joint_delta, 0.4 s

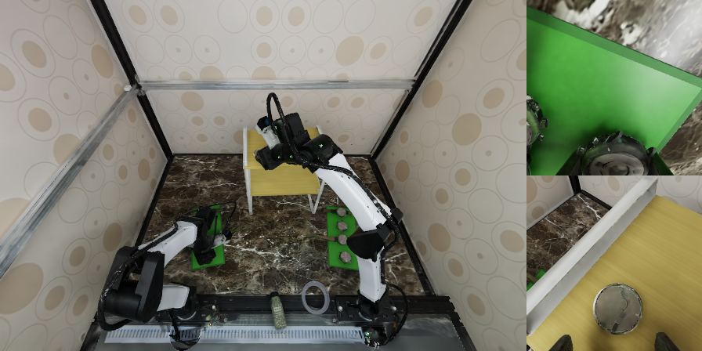R joints 43 116 139 -61 2 0, 401 46 362, 59 50 -63, 65 -76 1, 55. L joints -11 76 35 -50 0 47, 173 270 25, -4 1 -100, -84 -54 3, 44. Camera -119 53 876, 64 0 -77, 0 -100 1

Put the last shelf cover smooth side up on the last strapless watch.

R495511474553494498499 L501503492527504507496
